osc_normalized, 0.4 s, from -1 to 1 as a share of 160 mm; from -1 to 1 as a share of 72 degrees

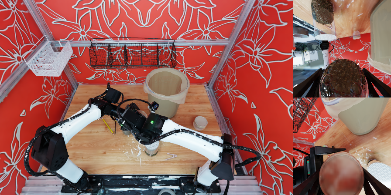R 249 4 262, 73 12 -68, -36 -77 -53, 81. L 256 11 229, -17 -89 -43, 96 -24 13, 96. Camera -122 -34 865, 65 0 -76, 0 -100 -1

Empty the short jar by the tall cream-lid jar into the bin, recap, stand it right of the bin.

[-0.002, 0.003, 0.005, 0.001, 0.000, 0.000, -0.20, 0.002, 0.000, -0.002, 0.000, 0.000, 0.000, -0.19]
